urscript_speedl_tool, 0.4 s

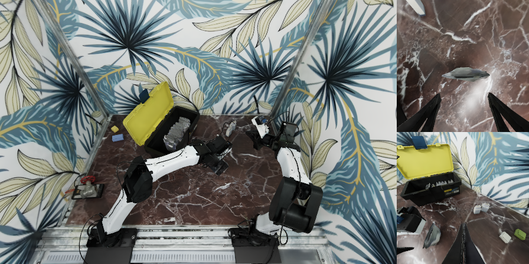R 240 659 520, -62 38 69, 74 0 67, 0. L 97 787 424, 33 90 28, 64 0 -77, 82. Camera 894, 0 78 62, 100 0 0

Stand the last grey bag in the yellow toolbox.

speedl(in_tool([0.000, 0.000, 0.000, 0.00, 0.00, 0.00]), a=5) # right
rq_move(255) # right
speedl(in_tool([0.029, 0.000, 0.056, 0.00, 0.00, -0.01]), a=5) # left
rq_move(29) # left
